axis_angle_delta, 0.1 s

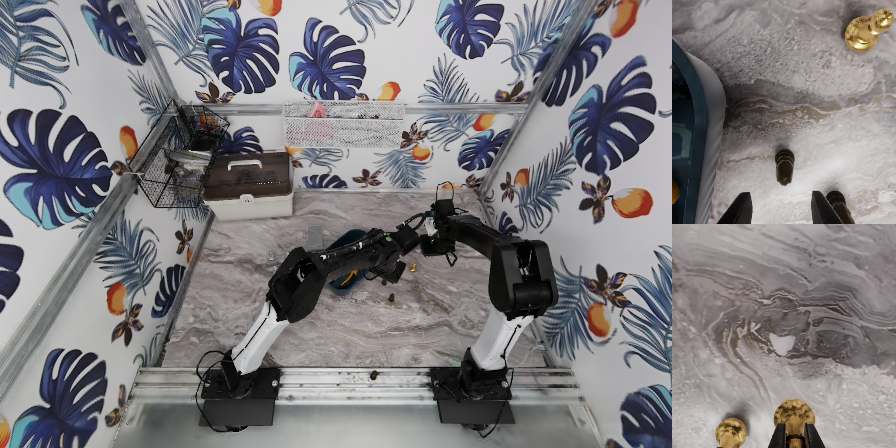R 399 -266 64, 30 3 -95, 10 -100 0, 11. L 307 -109 75, 25 -17 -95, -54 -84 0, 36. Camera -140 47 875, 63 1 -78, 0 -100 -1

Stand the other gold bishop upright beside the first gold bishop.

right position: 0.0 -0.1 -1.0; rotation: -0.81 -0.20 0.55 0.2; gripper: 0.0
left position: 0.0 -0.1 -1.7; rotation: -0.92 -0.21 -0.33 0.2; gripper: 3.5
